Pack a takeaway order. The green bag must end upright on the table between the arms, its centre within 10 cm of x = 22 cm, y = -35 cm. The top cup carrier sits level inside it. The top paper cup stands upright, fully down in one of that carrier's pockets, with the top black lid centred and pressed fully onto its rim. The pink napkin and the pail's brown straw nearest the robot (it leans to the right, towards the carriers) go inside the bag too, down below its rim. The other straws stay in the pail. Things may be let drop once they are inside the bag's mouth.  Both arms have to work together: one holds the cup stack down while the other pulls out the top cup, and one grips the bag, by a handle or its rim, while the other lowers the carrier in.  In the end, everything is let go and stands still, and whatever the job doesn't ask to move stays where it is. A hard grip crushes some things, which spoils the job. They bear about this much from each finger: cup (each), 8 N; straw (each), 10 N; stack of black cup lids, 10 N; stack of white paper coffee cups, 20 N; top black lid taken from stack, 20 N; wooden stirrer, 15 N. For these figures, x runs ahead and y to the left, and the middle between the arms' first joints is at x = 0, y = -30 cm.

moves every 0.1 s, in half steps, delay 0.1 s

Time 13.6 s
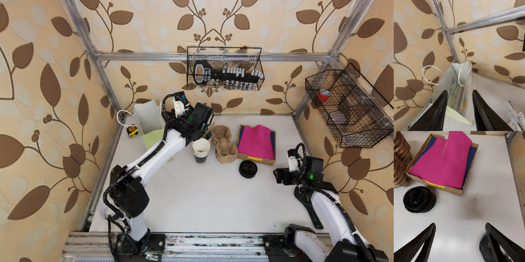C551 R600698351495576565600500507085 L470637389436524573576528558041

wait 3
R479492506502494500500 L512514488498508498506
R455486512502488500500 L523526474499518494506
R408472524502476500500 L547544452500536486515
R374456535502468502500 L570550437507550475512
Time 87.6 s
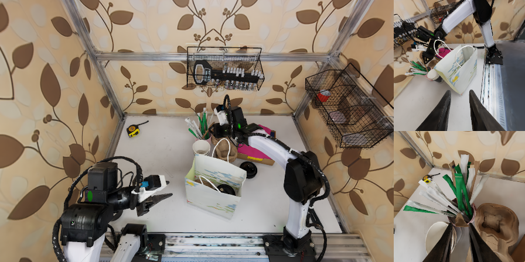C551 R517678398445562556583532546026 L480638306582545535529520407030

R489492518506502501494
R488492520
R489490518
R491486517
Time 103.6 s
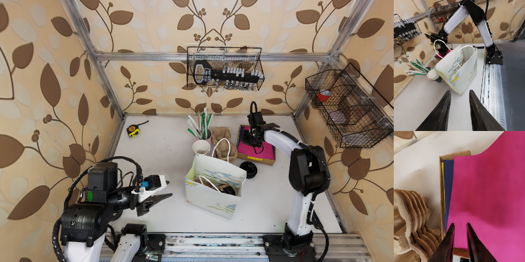C551 R565706399491591541594521475019 L480638306582545535529520407030

R467526512503496517500
R474522512506496513500
R479526506505498509500
R482528499501498506500
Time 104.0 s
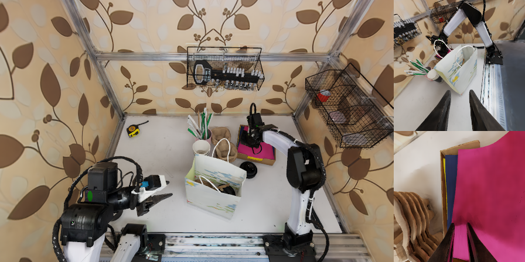C551 R563710401485590542593527475019 L480638306582545535529520407030

R485524495499498506500
R487518494499498506500
R487512494499498506500
R489514492498498502500
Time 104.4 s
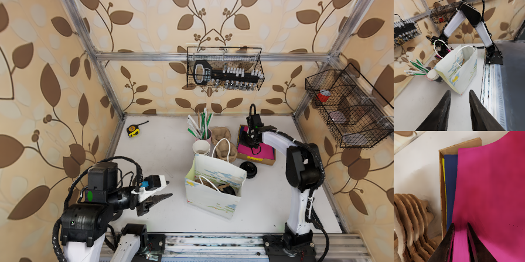C551 R563711402485589542593527475019 L480638306582545535529520407030

R490514490496496497500
R495512491495498495506
R497510491495498493506
R497508491494498491507
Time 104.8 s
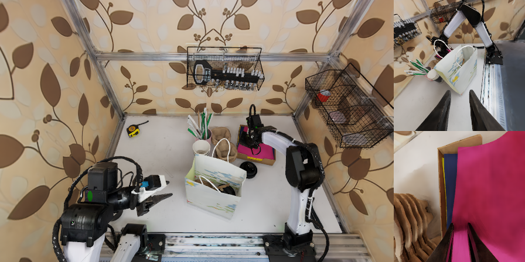C551 R563712402485590542593527475023 L480638306582545535529520407030

R502508490494498489500
R504506489492498486508
R508508489493498484506
R512508488493498484509
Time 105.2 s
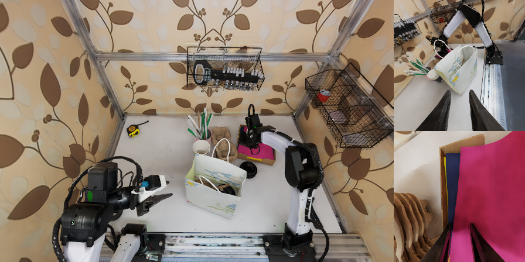C551 R562712402487590542593526475032 L480638306582545535529520407030

R514508488493498484506
R517508487493498482511
R519508485491498482508
R519508485491498484511
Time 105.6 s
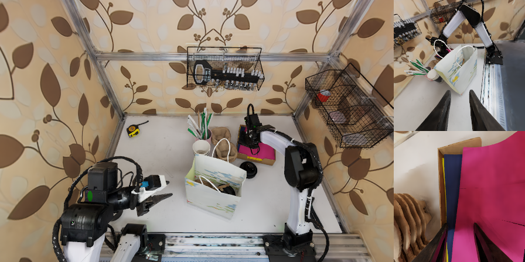C551 R563712402490591541594522475044 L480638306582545535529520407030

R519510485491498484507
R517510485492498486511
R519510485492498486508
R519508485492498486510
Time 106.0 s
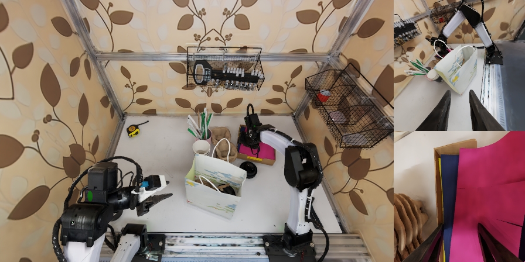C551 R564712402493591540595518474058 L480638306582545535529520407030

R519508485492498488507
R515508484492498490500
R511508486491498492500
R509490485491496492500
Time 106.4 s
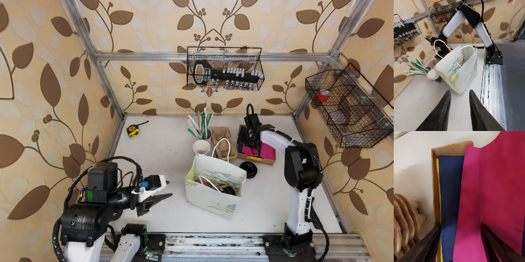C551 R565712401495591540595516475066 L480638306582545535529520407030

R507474485491496492500
R506436487493498493500
R506400491497498493500
R507394493
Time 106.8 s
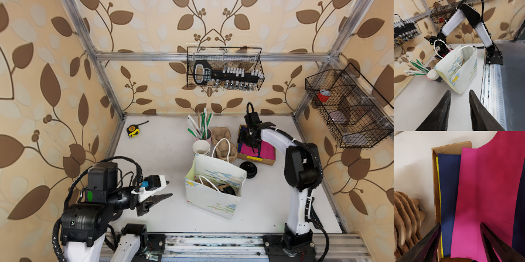C551 R566708401496593537596514474066 L480638306582545535529520407030

R508404489
R509434481497498495500
R509452481
R507464483
